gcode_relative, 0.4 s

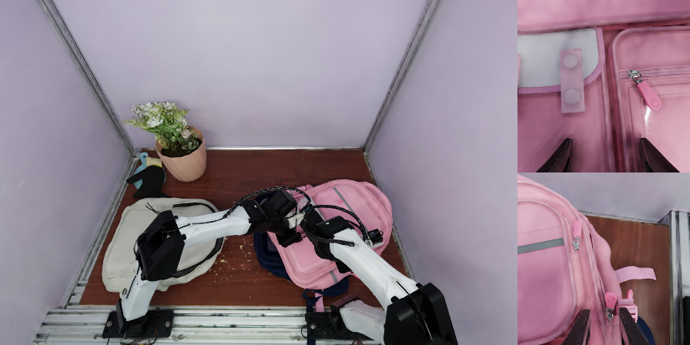R 172 -357 131, 17 -70 -70, -98 -21 -3, 23. L 264 -182 103, 18 -58 -79, -96 -29 -1, 56. Camera -120 -71 876, 64 2 -77, 1 -100 -1

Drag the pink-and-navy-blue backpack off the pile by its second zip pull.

T1 G91 G1 X2.3 Y-7.2 Z4.1 A10.0 B2.1 C0.6 S22.9
T2 G91 G1 X0.1 Y-0.1 Z0.3 A-0.1 B-0.2 C0.0 S56.3
